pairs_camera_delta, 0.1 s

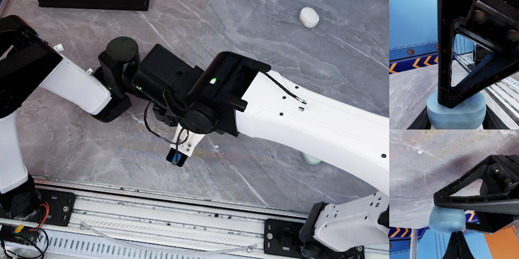R 22 -57 604, 6 -18 98, -89 -46 -3, 0. L 21 -40 640, 91 38 -17, -42 86 -28, 58. Camera 701, 0 -42 -91

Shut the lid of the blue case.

R: position x=+3 y=-4 z=-33 rotation rx=-1.5 ry=+0.1 rz=-0.2 | L: position x=+1 y=+0 z=-1 rotation rx=+0.3 ry=+0.2 rz=-0.1 grip=-12
